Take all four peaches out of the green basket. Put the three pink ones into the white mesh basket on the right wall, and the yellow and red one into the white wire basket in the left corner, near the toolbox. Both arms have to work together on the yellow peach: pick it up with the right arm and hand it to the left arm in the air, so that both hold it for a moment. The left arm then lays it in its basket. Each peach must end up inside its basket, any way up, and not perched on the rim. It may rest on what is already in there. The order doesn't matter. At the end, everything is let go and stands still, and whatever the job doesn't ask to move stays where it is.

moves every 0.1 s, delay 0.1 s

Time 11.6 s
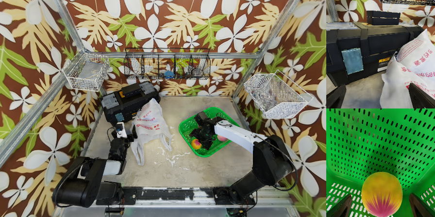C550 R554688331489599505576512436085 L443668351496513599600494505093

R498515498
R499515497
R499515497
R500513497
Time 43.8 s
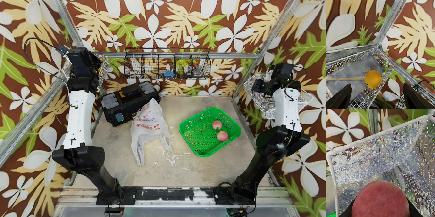C550 R646626393532566569591499459053 L404580390449514585572452551076

R504504509501494500490
R502501509502494500490
R502501508502494500490
R503502507502494500490
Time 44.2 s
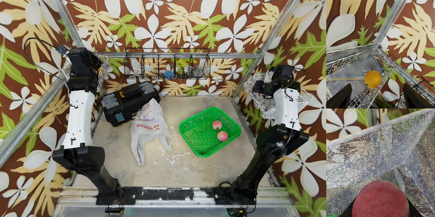C550 R649628394530566568592499461053 L404580390449514585572452551076

R503501507502494500490
R501499507502495500490
R498498506502495500490
R497497505502495500490
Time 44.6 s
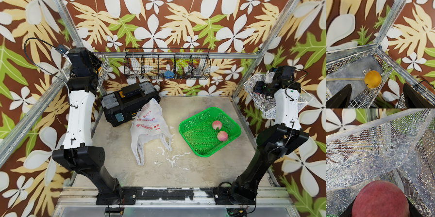C550 R651630395529567569592499462053 L404580390449514585572452551076

R496497504502496500490
R497497504502496500490
R498498504502497500490
R499498502
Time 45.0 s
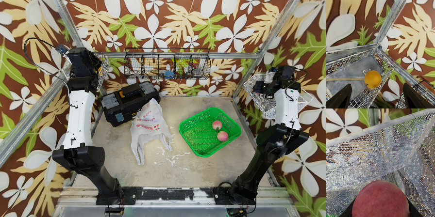C550 R650629395528566570593499464053 L404580390449514585572452551076

R499499501
hold
hold
hold
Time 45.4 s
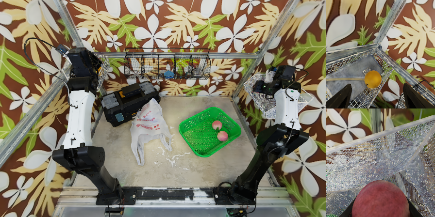C550 R650628396526565571594500466053 L404580390449514585572452551076

R500502499
R500502499
R500502499
hold
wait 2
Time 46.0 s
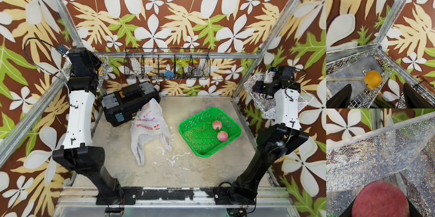C550 R650629396526565571594500466053 L404580390449514585572452551076

hold
hold
R500498499500500500526
R500498499500500500526
R500498499500500500522
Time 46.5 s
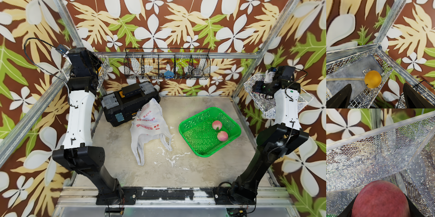C550 R650629396526565571594500466067 L404580390449514585572452551076

hold
hold
hold
R497489491499501499500
R493480483498501497500
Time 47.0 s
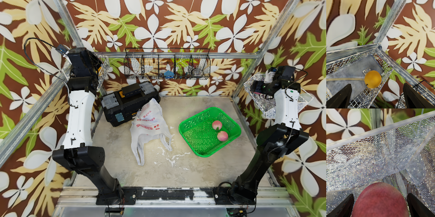C550 R650629396526565571594500466078 L404580390449514585572452551076

R485473474497502496500
R477467468497502495500
R474464465497503494500
R466472466496503494500
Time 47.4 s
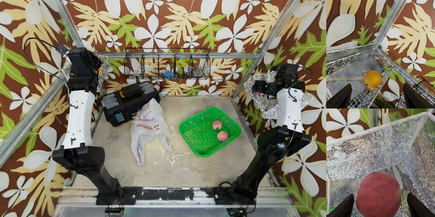C550 R647624390529567569593497464078 L404580390449514585572452551076

R464486467493503496500
R463497468491504497500
R475501475493505498500
R475504476493506499500
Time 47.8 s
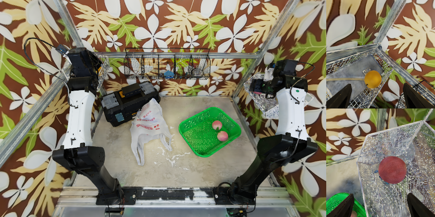C550 R635617382532568566593491465078 L404580390449514585572452551076

R472505476493507499500
R464506474492507499500
R471503478494505499500
R473507478494506499500
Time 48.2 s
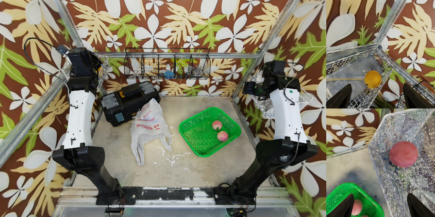C550 R624618377534572561592487464078 L404580390449514585572452551076

R474513479493507499500
R469519478491508499500
R474514483493506499500
R477518484494507500500
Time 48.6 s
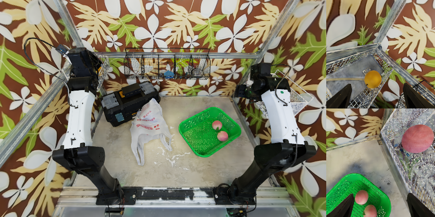C550 R614622373535576555592485463078 L404580390449514585572452551076

R480522484494508500500
R476529484492508500500
R480520487495506500500
R483523489495506500500
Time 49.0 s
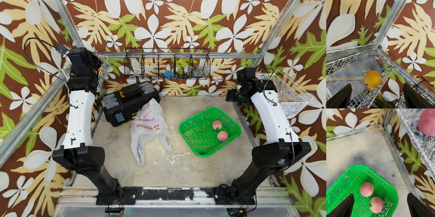C550 R605630371536580548591483461078 L404580390449514585572452551076

R486529489495507500500
R483536490494507500500
R486525493497505500500
R488525495498505500500
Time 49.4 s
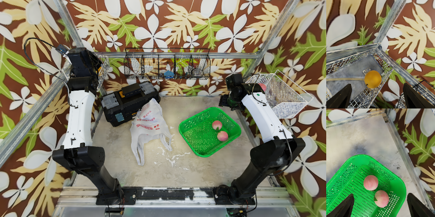C550 R599640368535584541590482460078 L404580390449514585572452551076

R491530496498505500500
R489539494496505501500
R491529495498504500500
R493529495499503501500
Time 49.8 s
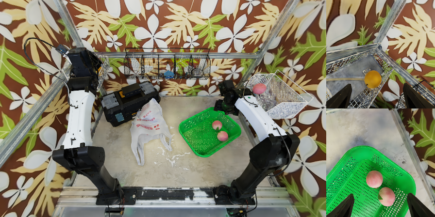C550 R596650366535587536589481458078 L404580390449514585572452551076

R493534494499503501500
R493539491498503502500
R492528493499502502500
R493521495501502503500
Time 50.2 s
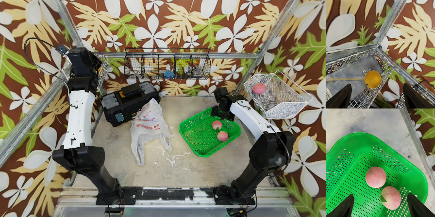C550 R594662364535589531588480457078 L404580390449514585572452551076

R494517495502501502500
R495519492500501502500
R495515492
R495509493
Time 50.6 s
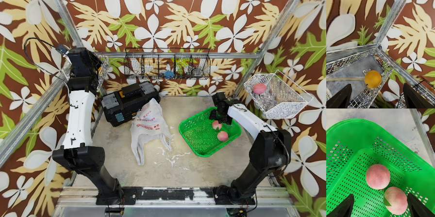C550 R593670363533590529588482456078 L404580390449514585572452551076

R496507493501501502500
R496506493
R496506493
R497507492
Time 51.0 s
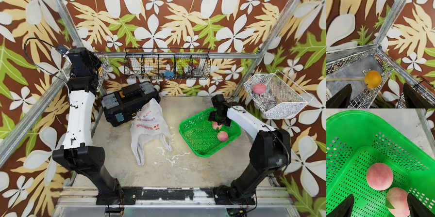C550 R593673362532590530588483456078 L404580390449514585572452551076

R497507492
R497503493
R497500494
R497498494
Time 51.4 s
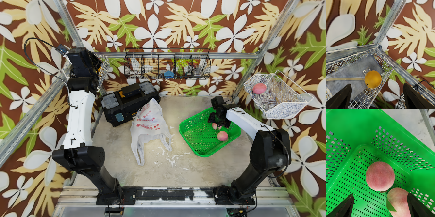C550 R593675361532590530588483456078 L404580390449514585572452551076

R497498494
R497499493
R498499494
R500500495
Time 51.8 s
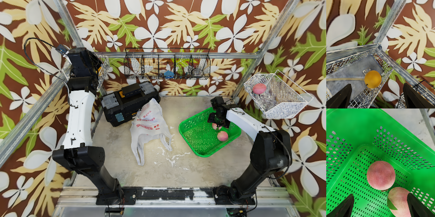C550 R592675361531590531588484456078 L404580390449514585572452551076

R501500497
R502501498
R501501498
R501501498
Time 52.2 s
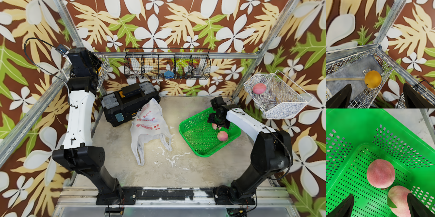C550 R592675360531590531588484455078 L404580390449514585572452551076

hold
hold
hold
hold
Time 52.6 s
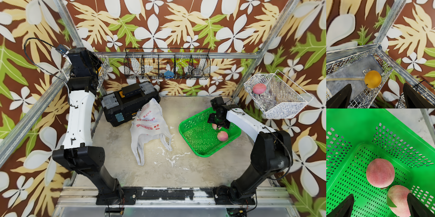C550 R592675360531590530588484455078 L404580390449514585572452551076

R505513505500500500506
R509525509500500500506
R511533512
R511535514
R509533515
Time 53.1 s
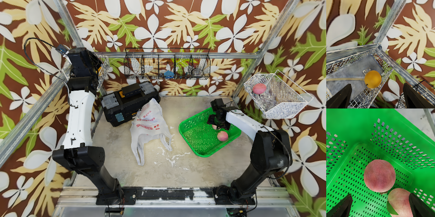C550 R593680360532590530588484455083 L404580390449514585572452551076

R507528514
R505523513
R504520511
R503520509
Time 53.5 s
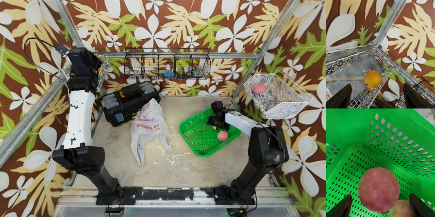C550 R596686363533590530587484454083 L404580390449514585572452551076

R503520508
R503520507
R503520506
R503519506
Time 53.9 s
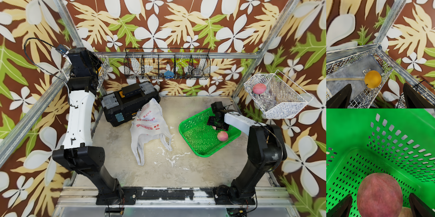C550 R597689364533589531587484454083 L404580390449514585572452551076

R502517504498498501500
R501514503498498501500
R500513503498498501500
R500512503498499501500
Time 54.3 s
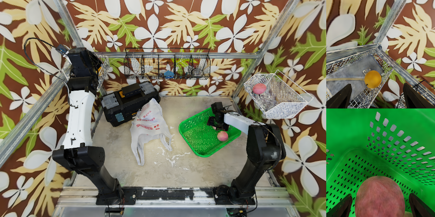C550 R597690365533589531588484454083 L404580390449514585572452551076

R500512502497499501500
R501510502
R500505502
R500499503
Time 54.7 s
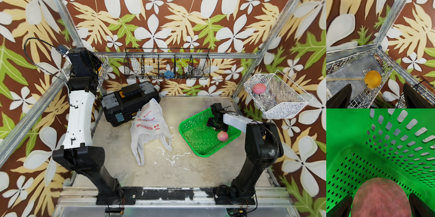C550 R597694365532590529588483456083 L404580390449514585572452551076

R499497503
R499497503
R499497503
R500498502
